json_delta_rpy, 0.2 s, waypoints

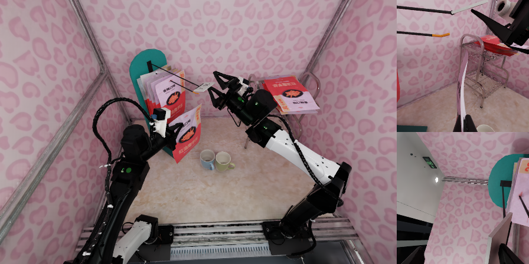R 377 24 544, 68 65 34, 25 24 -94, 69. L 283 151 421, 74 -67 -5, -67 -74 10, 3. Camera -145 95 870, 66 -2 -75, -3 -100 0

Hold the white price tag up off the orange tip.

{"right": {"position": {"x": 1.3, "y": 1.0, "z": -2.4}, "rotation": {"roll": 0.0, "pitch": 0.2, "yaw": -0.2}}, "left": {"position": {"x": 22.9, "y": -19.2, "z": 16.9}, "rotation": {"roll": -1.0, "pitch": -3.6, "yaw": 1.4}, "grip": 0.00}}
